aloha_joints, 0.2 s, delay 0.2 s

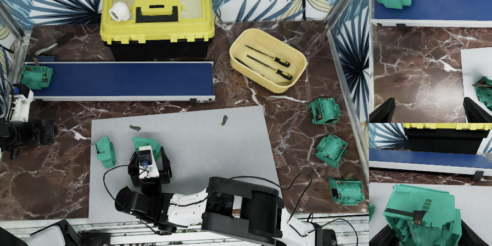R joints 77 128 63 26 68 35, 249 102 55, 96 9 -25, 10 -99 2, 69. L joints 23 75 57 -48 10 20, 289 395 144, 42 -1 -91, 0 -100 1, 92. Camera -4 6 871, 39 -1 -92, -2 -100 0
[0.406, 1.314, 0.988, -0.831, 0.172, 0.357, 0.99, 1.345, 2.239, 1.105, 0.456, 1.187, 0.615, 0.74]

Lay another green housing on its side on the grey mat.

[0.406, 1.314, 0.988, -0.831, 0.172, 0.357, 1.00, 1.355, 2.337, 1.132, 0.661, 1.259, 0.498, 0.62]
